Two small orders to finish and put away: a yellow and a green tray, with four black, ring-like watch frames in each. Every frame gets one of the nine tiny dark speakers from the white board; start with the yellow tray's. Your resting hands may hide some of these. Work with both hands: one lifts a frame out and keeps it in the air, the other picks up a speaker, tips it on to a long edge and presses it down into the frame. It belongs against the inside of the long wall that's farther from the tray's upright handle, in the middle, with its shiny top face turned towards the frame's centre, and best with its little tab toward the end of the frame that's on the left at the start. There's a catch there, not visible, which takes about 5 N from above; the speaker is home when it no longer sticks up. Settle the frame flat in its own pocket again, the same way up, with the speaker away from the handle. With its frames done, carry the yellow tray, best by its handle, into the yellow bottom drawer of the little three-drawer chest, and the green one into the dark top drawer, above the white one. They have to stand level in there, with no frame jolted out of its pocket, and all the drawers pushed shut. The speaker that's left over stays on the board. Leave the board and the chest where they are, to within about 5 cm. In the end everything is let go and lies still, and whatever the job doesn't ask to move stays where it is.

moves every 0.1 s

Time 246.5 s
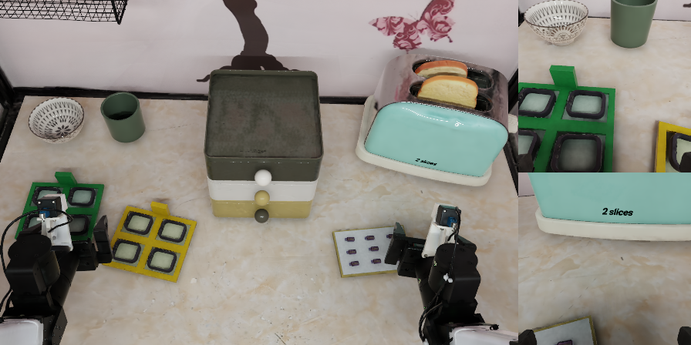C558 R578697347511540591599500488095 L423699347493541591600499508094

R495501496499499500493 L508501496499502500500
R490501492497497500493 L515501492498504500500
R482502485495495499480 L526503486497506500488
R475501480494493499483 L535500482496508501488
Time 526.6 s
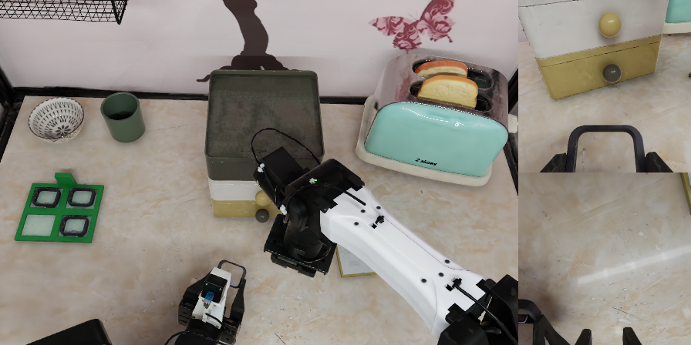C558 R518687325495600501595505469023 L491701323530523593595505469049

R510500515513495498500 L472507505494500502490
R509499517513495499500 L472508504493501502490
R511501517514495498500 L471508504493501502490
R514502516515494497500 L462508506492500503490
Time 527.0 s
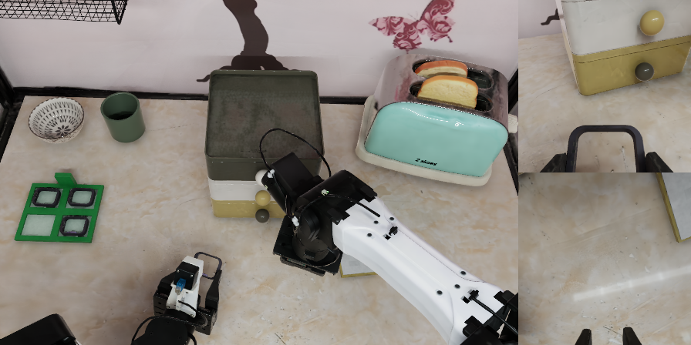C558 R522687328498599512596505473023 L480700327526525593596503472049

R510500515513495498500 L471508504493500503490
R509499517514495498500 L473509503492501503490
R509500518515495498500 L471511502491502504490
R513502518516495498500 L462511504491500504490
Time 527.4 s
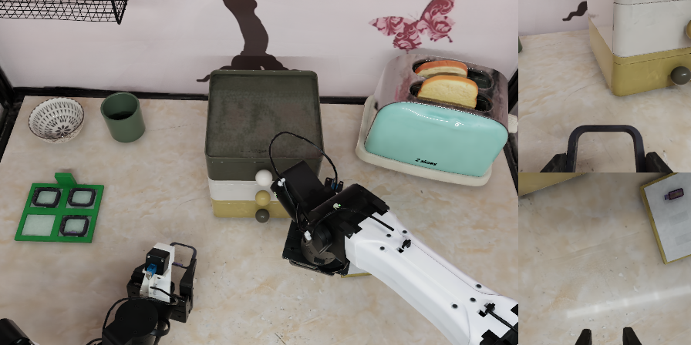C558 R526688330500597523597505478023 L469698331522528594597501477049

R509500516513495499500 L472512502492501504490
R508499519514495499500 L475514500491503504490
R508499520515495498500 L472514501490503504490
R511501519516494497500 L463511503490501503490
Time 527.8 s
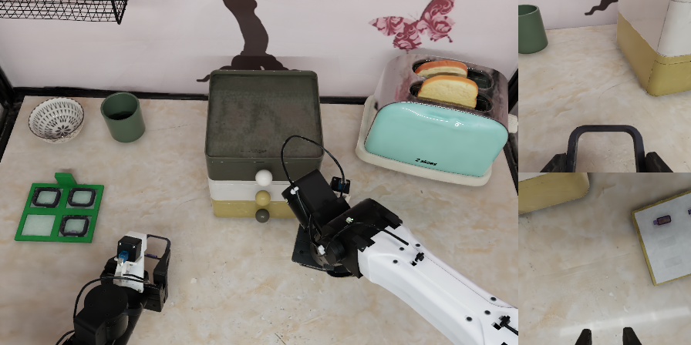C558 R529689332501594534598505482023 L457698334517531593598501482049

R508500517514496498500 L474511500492502503490
R508498519515495498500 L478514499491503503490
R508499520516495498500 L475515501490503503490
R511500521517494498500 L466511504490502502490
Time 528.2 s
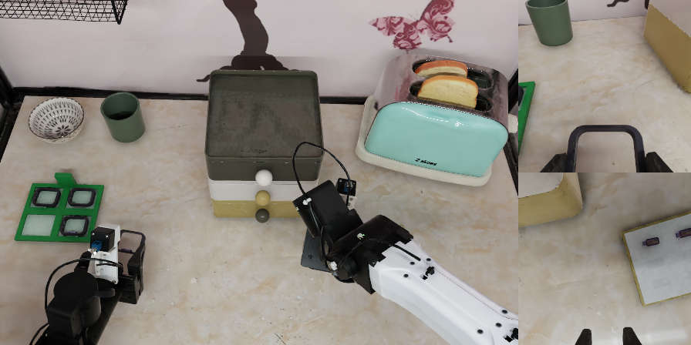C558 R533691334502590544599504487023 L445699336513536592599501486049

R507498518514496499500 L476507504492502501490
R506497520515495499507 L480504505493504500490
R507497522517495499507 L478505506493504500490
R511500521518494498500 L468504508492502500490
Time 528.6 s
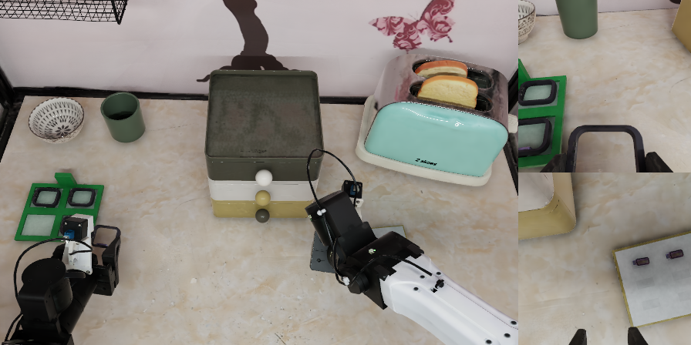C558 R537693336502585553600503491029 L434699339509540591600501490049

R507497519515496498500 L478503506494502500490
R506495521516495499500 L481503506493503500490
R505494523518495499500 L477505506493503500490
R511498522519495498500 L468504509492502500490
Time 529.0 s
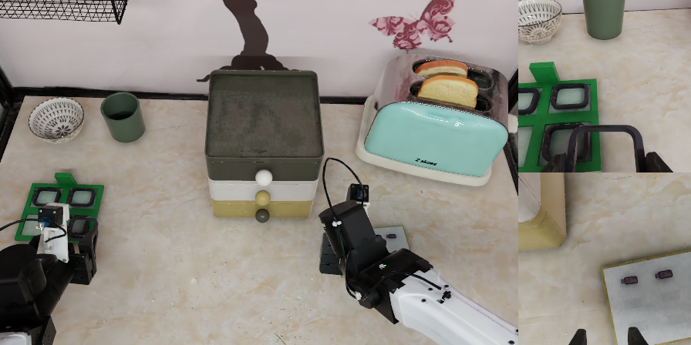C558 R541695339502578562600501495029 L423697343505542590600501494049

R507496520516496499500 L476506506493502499490
R505493521517495499500 L479510504491503499490
R504491522518495500500 L477512504491503498490
R507495521519495499500 L469510507491501498490
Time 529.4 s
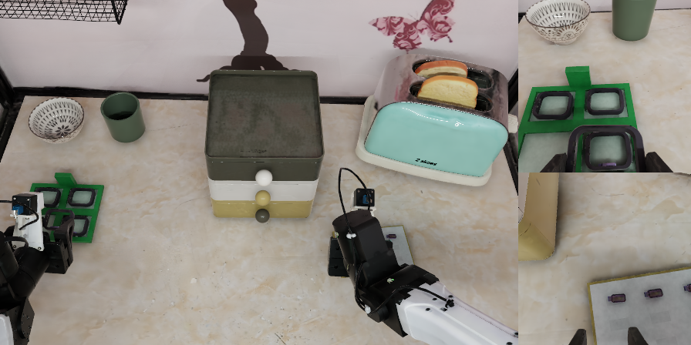C558 R545698341502571570600499499029 L412697346502545589600501497049

R505494518515496499500 L476508505492501498490
R502495519515496500506 L479509505492502498490
R501496519514496500506 L479511505491502497490
R502503516512496500500 L475513505491501497490
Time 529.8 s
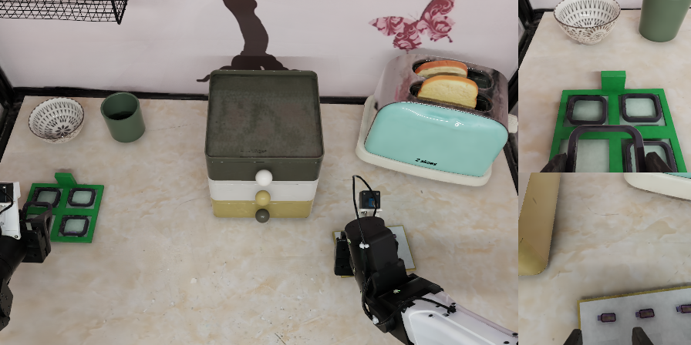C558 R547698344501563577600497501035 L401697349499548587600502501049

R501505512509497499500 L484511502492501497490
R498506510507497500500 L495518500494503497490
R496507509506497501500 L500522500494504497490
R497509508504498501500 L498524501495504497490
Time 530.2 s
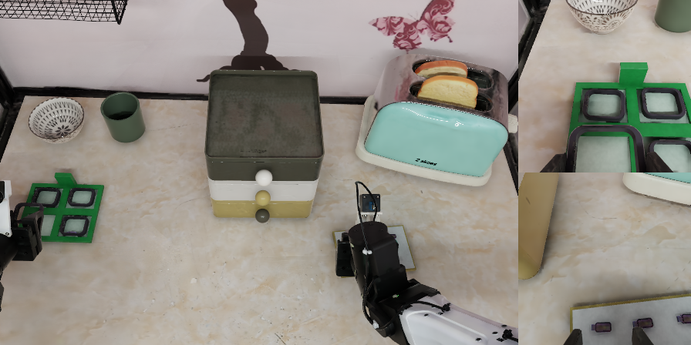C558 R548701346501560580600496502035 L398701350498553585600500502049

R498511507503498501500 L496517502498503498490
R497509506503498501500 L498510504500503499490
R497508505503498502500 L500507504501503499490
R496509504503498502500 L502508504501503499490
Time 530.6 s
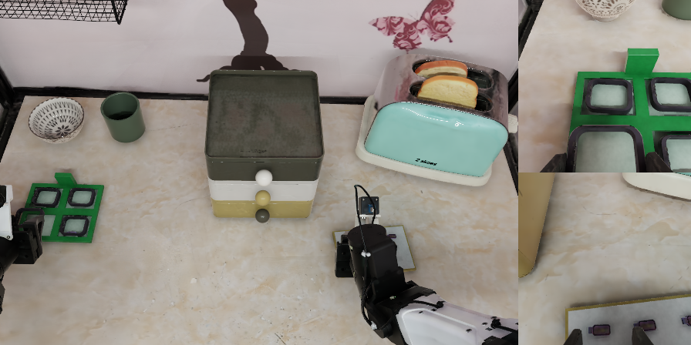C558 R548704346501560580600496502035 L396705350498554584600500502049

R497509504503498502500 L503509503500503499490
R497510504502498501500 L503511502500503499490
R497507504502498501500 L504509501499503498490
R496504504502498501500 L504508500499503498490
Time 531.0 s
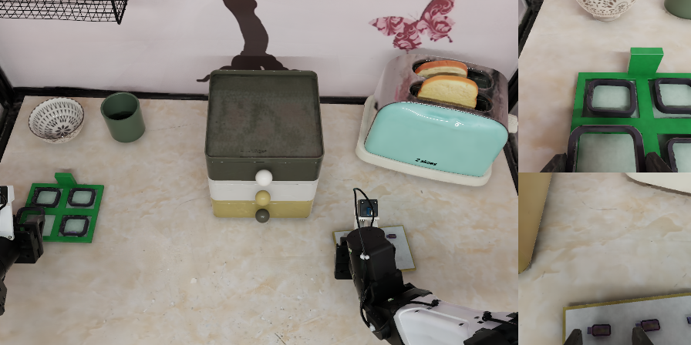C558 R548706346501560580600496502035 L396706351498553585600501502049

R496502504502498502500 L504506499499503498490
R497502504502498501500 L505506499499503498490
R497503503502498501500 L505506498498503498490
R497503503502498501500 L505507498498503498490
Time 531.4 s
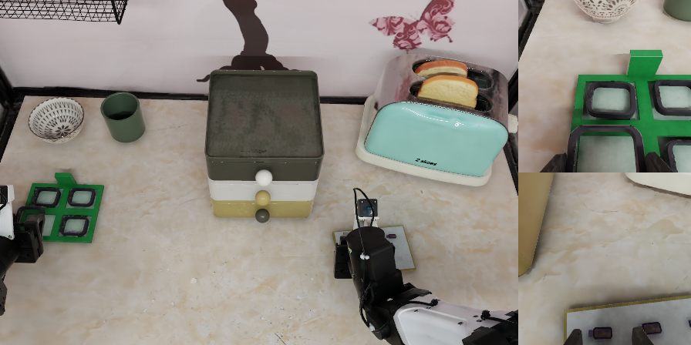C558 R548706347500559581600496502035 L396706351499552585600501501049

R497503502 L504507497498503498490
R498501502 L503506498498502498490
R499499502 L502504498
L501502498
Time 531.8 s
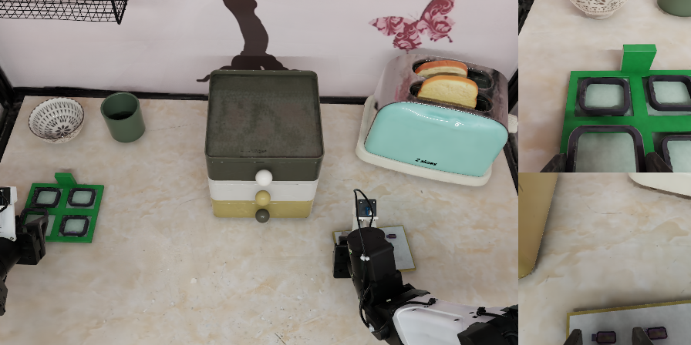C558 R547706347499558582600497504035 L397707351501553585600499499049

L500502499
hold
R500502499
R500502499
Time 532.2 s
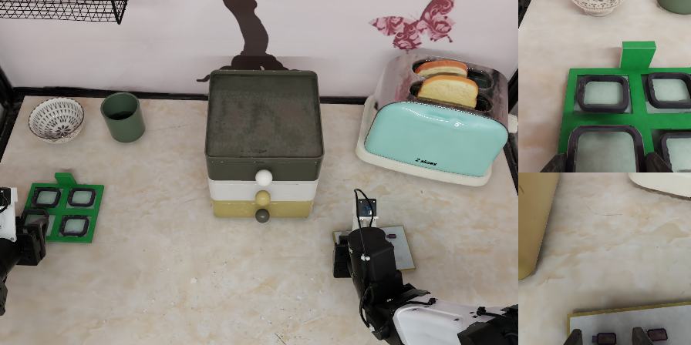C558 R547706348499558582600497504035 L397708351502554584600499499049

hold
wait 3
R500504500 L499503500
R500507501 L499506500
R499509502 L498508501
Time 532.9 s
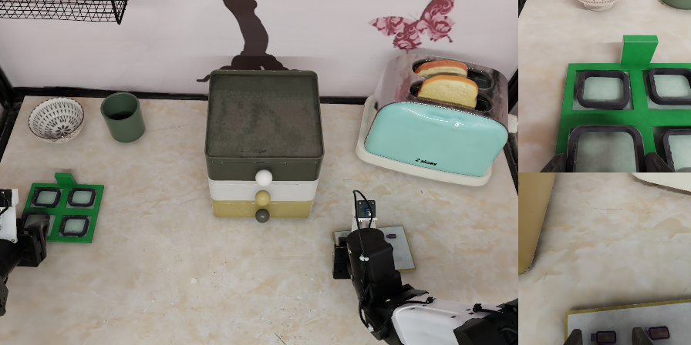C558 R547708347499559581600496504035 L397710350502555583600498499049

R499508503 L498507502
R498503503 L498503502
R499501503 L499500502
R499501503 L499500502503500502490
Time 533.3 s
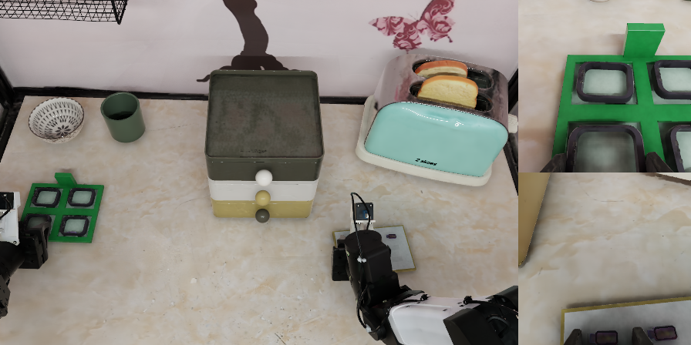C558 R547711348499559581600496504035 L397712350502555583600498499049

R499501502 L499501502
L500503501
L500503500
L500502500
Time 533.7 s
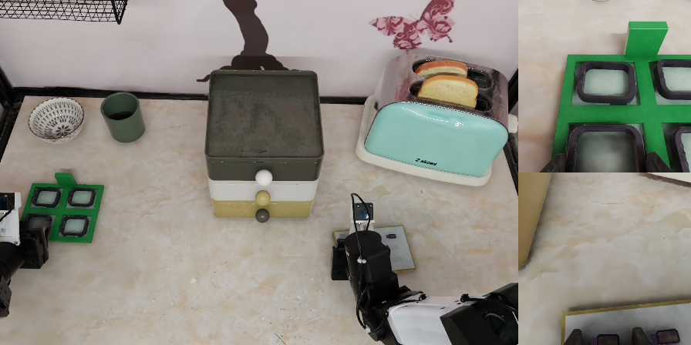C558 R547711348499558581600497504035 L396713351502555584600498499049

hold
hold
hold
hold
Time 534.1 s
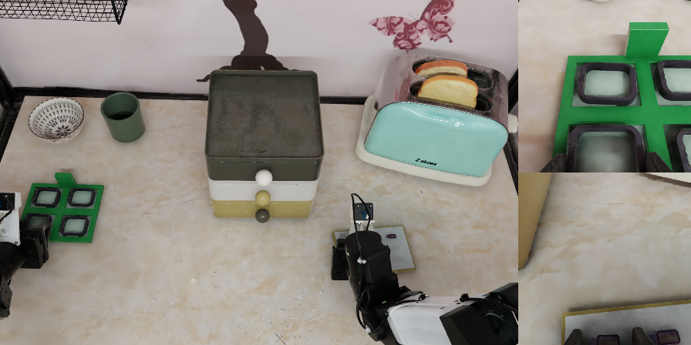C558 R547711348499558582600497504035 L396713351501554584600499499049

L501501498
hold
hold
hold
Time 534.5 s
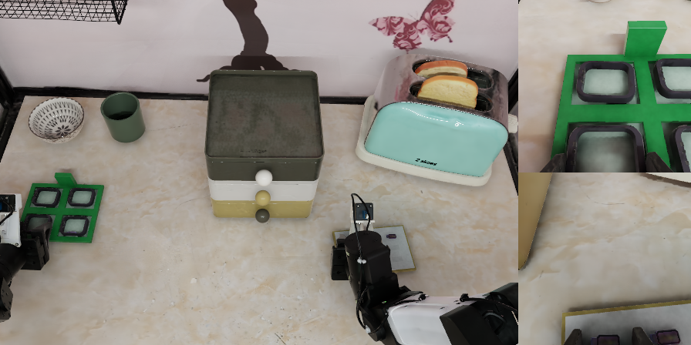C558 R547711348499558582600497504035 L397713351501554584600499499049

hold
hold
hold
R500500500500500500483 L500501500499500500514
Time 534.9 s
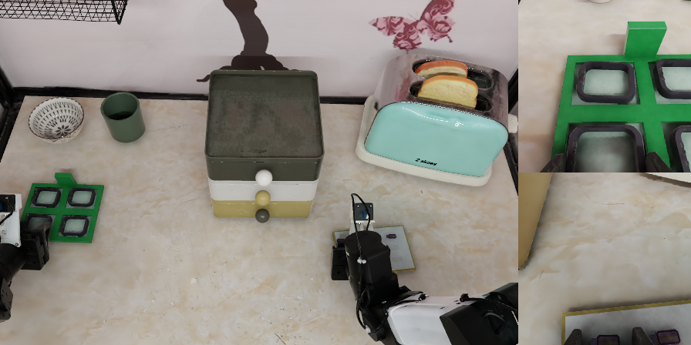C558 R547711348499558582600497504031 L397713351501553585600499499050

R500500500500500500483
R501501500500500500482 L500501500499500500511
R500501500500500500491
R500501500500500500494 L500497500
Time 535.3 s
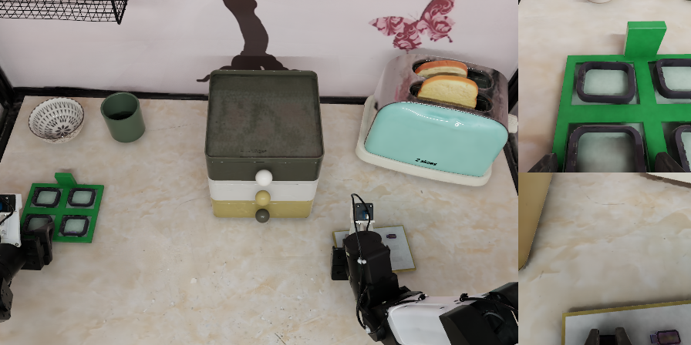C558 R547711348499558582600497504013 L397714351501554584600500499061

R500501500500500500495 L500493500
R500497500 L500484499
R500493499 L500475499
R501485497496501500490 L510472508
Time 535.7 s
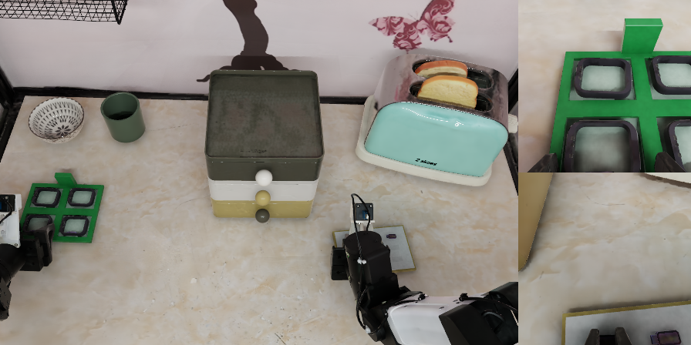C558 R547711348499558582600497504013 L397712350502555583600499499061

R501476495493502501490 L519473519
R499467493490504502490 L525480527
R496461493488505504490 L527485530
R493465486483507505490 L522488528501497499500
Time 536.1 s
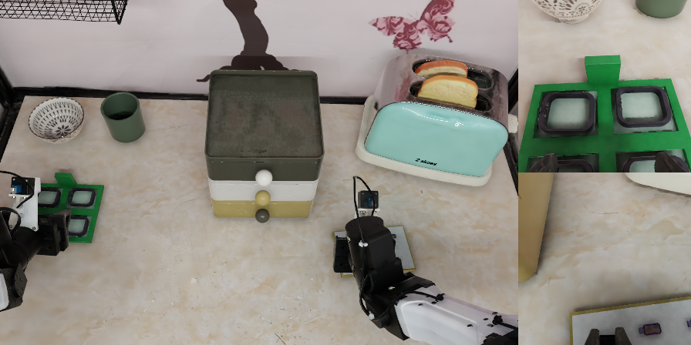C558 R547701348501564577600499500013 L406707357504555584600501495061

R490472477478508504490 L518491527501496499500
R486480468475508504490 L515497523499495498500
R487485464474508504490 L512500519499495498500
R494490468479507503490 L506499514500496499500
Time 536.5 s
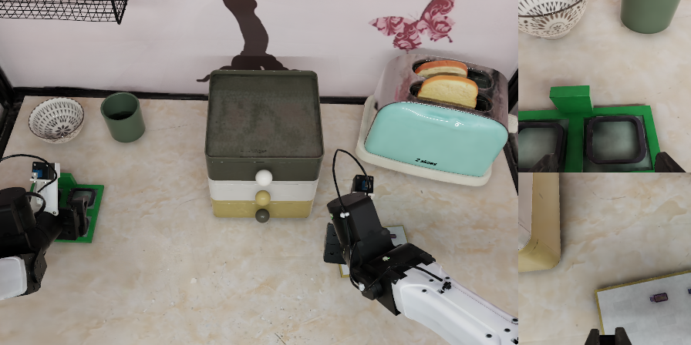C558 R542694343503578563600502493013 L413707363503555583600500496061

R496490471482507503490 L502499510500496499500
R495490474484506503490 L500498508501497499500
R491487478486505503490 L501497509501497499500
R490486482488504503490 L501497509
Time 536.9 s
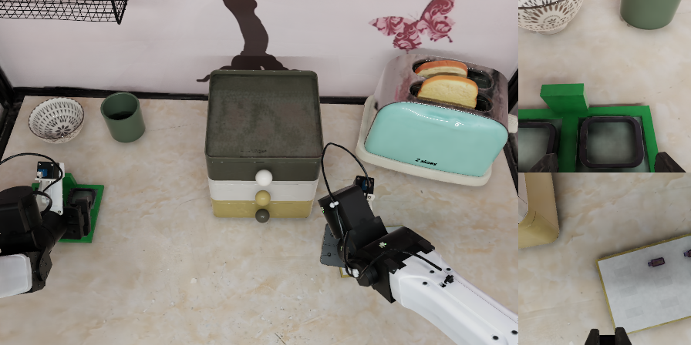C558 R541691338504586551599502487013 L414709364502556582600500497061

R493491485490503502490 L501495509
R495494485491503502490 L500495508502498499500
R495494486492502502490 L500496508503499499500
R493492488492502502490 L500496509503499499500
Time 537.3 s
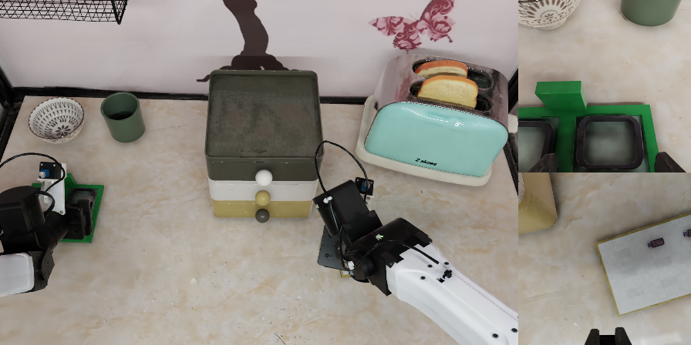C558 R540691335505590544599502484013 L414710364502557582600500498061

R491489490493502503490 L500496509503499499500
R492490491494502503490 L500494509504499500500
R494492492495501502490 L500491510504499500500
R496494493496501501490 L500491509504499500500
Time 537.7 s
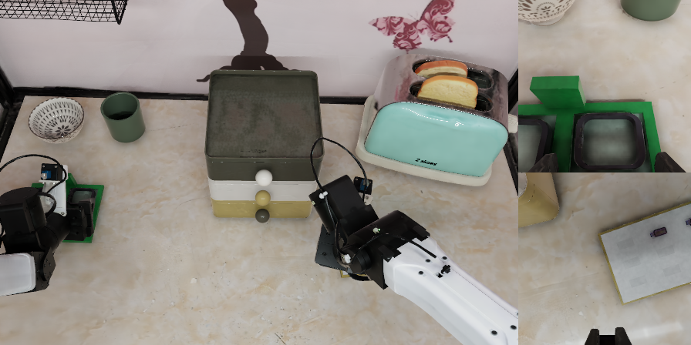C558 R539690334505592540598503482013 L414712364502558582600500498061

R496494495 L500490509504499500500
R496493496 L500490509504499499500
R496492498 L500491509504499499500
R496493499 L500491508504499499500
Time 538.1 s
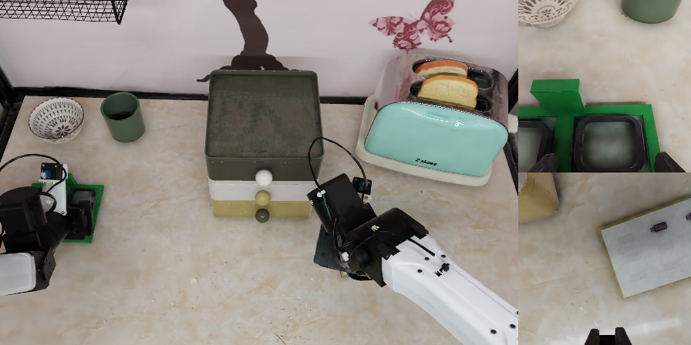C558 R538689333505592538598503481013 L414711365502557582600500498061

R498496499 L500492507503499500500
R499498498 L500494505
L500496503
hold
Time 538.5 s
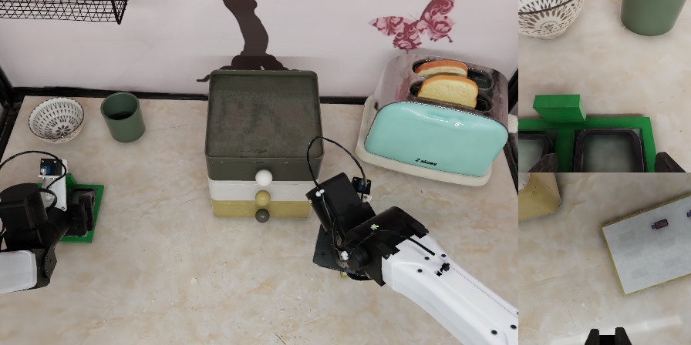C558 R538688332505593537598503481013 L414709366501555584600500498061

hold
R500498501
R500498501
R500498501
R500498501
hold
R500498501
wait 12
R496499494495502501490 L500503501
R493497488489504502490 L501506502
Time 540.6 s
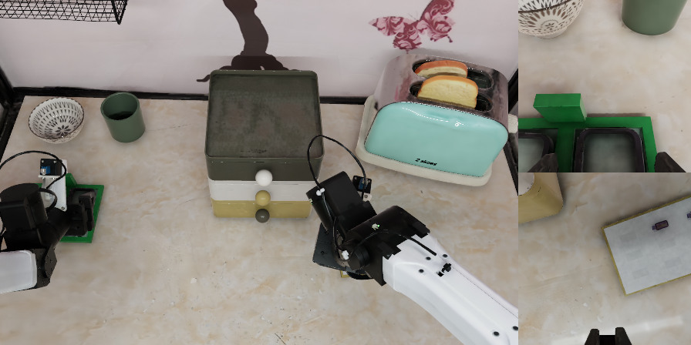C558 R537686333503593537598504481013 L414710366501555583600500499061

R489497480482506503490 L501509503
R488503471475508503490 L501511503
R489511463470508502490 L500512503
R491513459468508501490 L499509503
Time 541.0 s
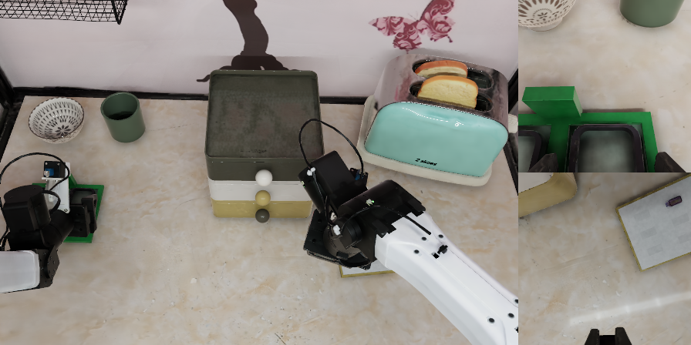C558 R532682330499597524596508474013 L415712366502556583600500498061

R496513464474506499490 L499506503
R497512466476506499490 L499504503
R497511469478506499490 L500503502
R496509472478505499490 L500503502
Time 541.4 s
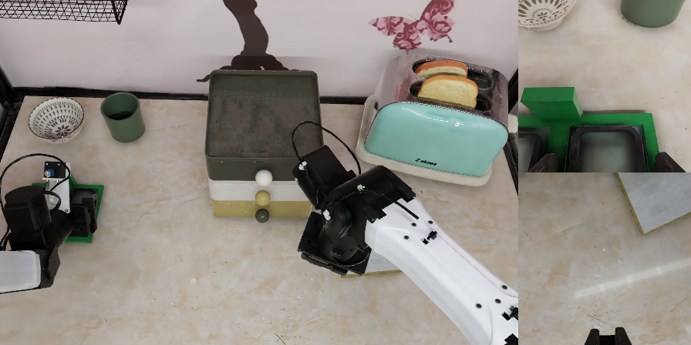C558 R530681325496600508594506467013 L415713367502556583600500498061

R497509475481504499490 L500504502
R498509476482504498490 L499504501
R499510476483503498490 L499503501
R498509478483503498490
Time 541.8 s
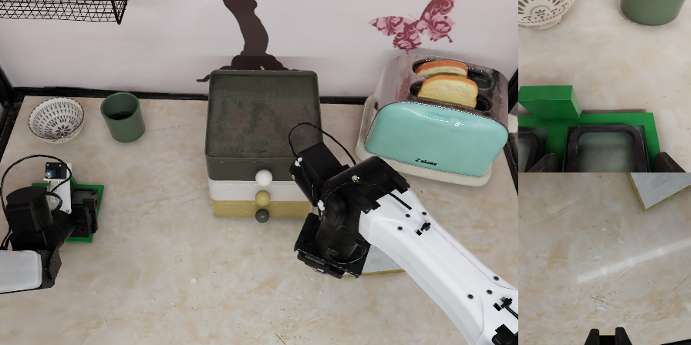C558 R528681322494600498593505464013 L415713367501555583600500498061

R498509478483503498490
R499509480485503497490
R500510483487502497490
R502510485489501496490
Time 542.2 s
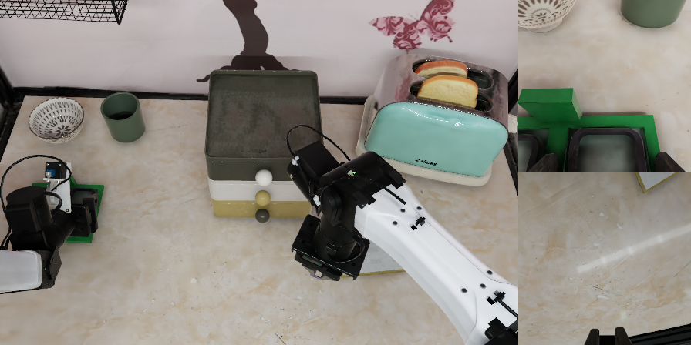C558 R527680320493599491592503461013 L415713367501555584600500498061

R502510487491501496490
R503510488492500496490
R503510488492500496490
R503509490493500497490
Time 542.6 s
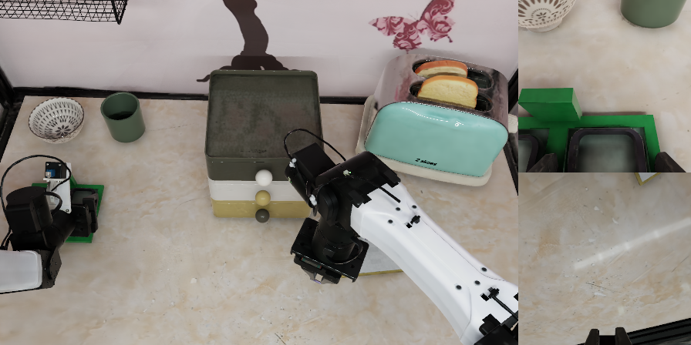C558 R527682319495599487592500461013 L415713367501555584600500498061

R502507493495500498490
R502503495
R502502497
R501502498
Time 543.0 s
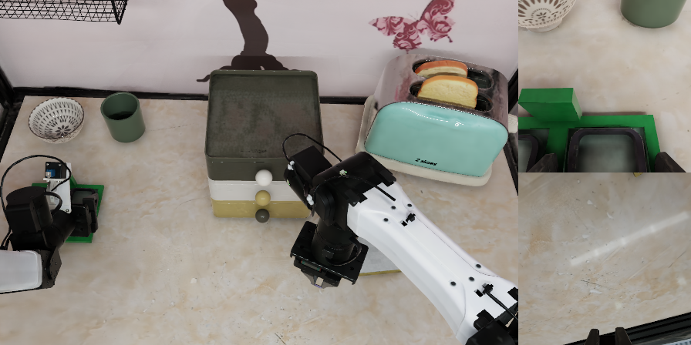C558 R527683318496599484592498461013 L415713367501555584600500498061

R501502499
R501502499
hold
hold
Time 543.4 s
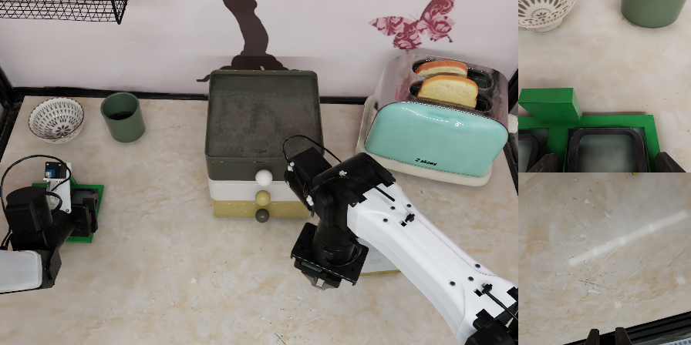C558 R528683317496599484592497461013 L415713367501555584600500498061

hold
hold
hold
L500501499500500500490
L500501500500500500490
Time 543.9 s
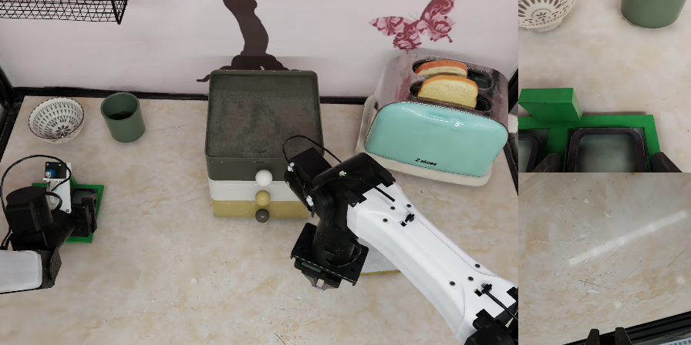C558 R528683317496599484592497461013 L415713367501555584600500498055

L500501500500500500482
L500501500500500500487
L500501500500500500485
L500501500500500500485
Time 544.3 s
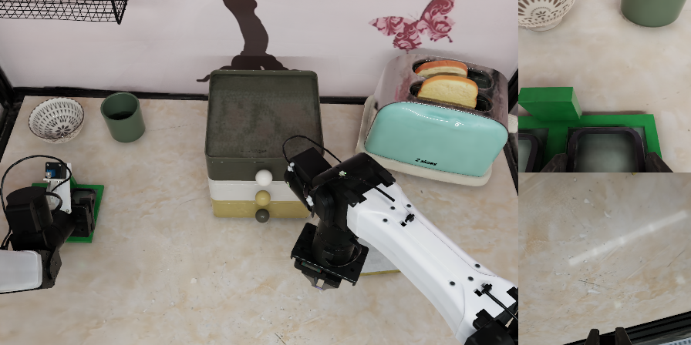C558 R528683317496599484592497461013 L415713367501555584600500498049

L500497500500500500485
L500493500
L500482497
L500472493
L506463488
